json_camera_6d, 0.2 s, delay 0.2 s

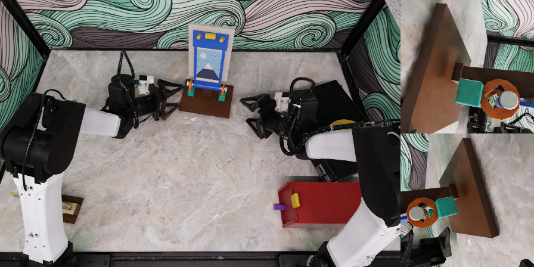R 142 -68 761, -64 -35 69, 31 70 64, 77. L -71 -116 791, 82 -30 48, 22 -61 -76, 78. Camera 708, 1 -47 -88
{"right": {"position": [0.142, -0.068, 0.761], "rotation": [0.703, -0.625, 0.338, 0.313, 0.699, 0.643], "gripper": 0.077}, "left": {"position": [-0.071, -0.116, 0.791], "rotation": [-0.521, -0.732, 0.438, 0.224, -0.613, -0.758], "gripper": 0.078}}

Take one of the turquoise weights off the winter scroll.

{"right": {"position": [0.142, -0.068, 0.761], "rotation": [0.703, -0.625, 0.338, 0.313, 0.699, 0.643], "gripper": 0.077}, "left": {"position": [-0.049, -0.138, 0.788], "rotation": [-0.514, -0.751, 0.415, 0.072, -0.520, -0.851], "gripper": 0.077}}
